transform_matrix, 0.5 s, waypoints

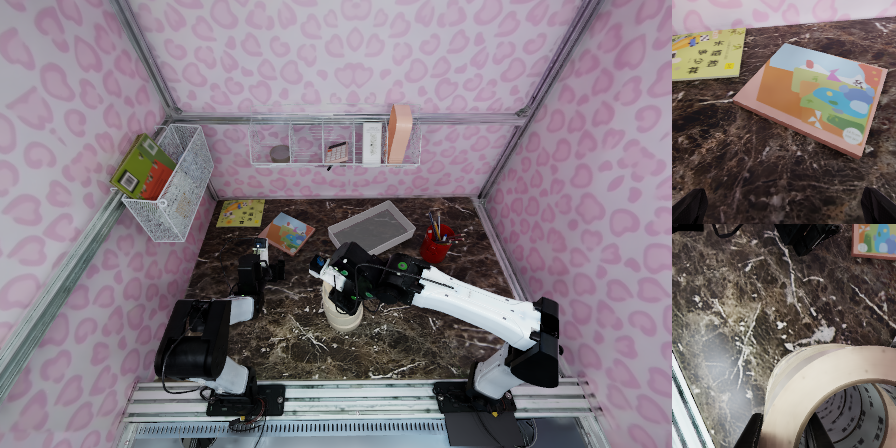R 200 64 220, 27 47 -84, 88 -47 1, 24. L 398 292 74, 89 -1 -46, -4 -100 -6, 92. Camera -106 63 879, 63 0 -78, -1 -100 -1
right matrix: 0.390 0.881 0.267 0.200 0.743 -0.472 0.474 0.064 0.544 0.014 -0.839 0.220; gripper: 0.024
left matrix: 0.460 -0.042 0.887 0.398 -0.070 -0.997 -0.011 0.292 0.885 -0.057 -0.462 0.074; gripper: 0.092

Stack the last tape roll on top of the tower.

right matrix: 0.392 0.884 0.256 0.200 0.738 -0.468 0.485 0.067 0.548 -0.002 -0.836 0.208; gripper: 0.023
